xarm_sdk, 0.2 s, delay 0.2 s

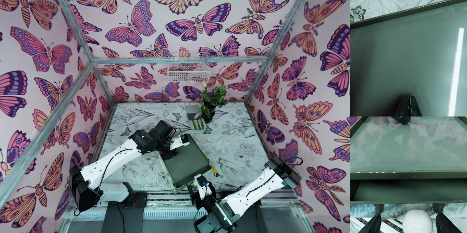R 32 -44 171, 79 42 -45, 46 -89 -2, 67. L 174 38 223, 12 -58 -81, -98 -21 0, 0. Camera -153 47 902, 64 0 -77, -1 -100 -1
right.set_servo_cartesian([32.2, -44.3, 171.4, -177.1, -63.3, 24.7])
right.set_gripper_position(613)
left.set_servo_cartesian([174.2, 37.7, 222.8, -179.9, -36.2, -78.2])
left.set_gripper_position(0)

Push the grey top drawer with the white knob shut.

right.set_servo_cartesian([59.8, -37.6, 184.2, -180.7, -71.4, 27.8])
right.set_gripper_position(626)
left.set_servo_cartesian([173.5, 40.7, 218.0, -180.1, -34.7, -77.6])
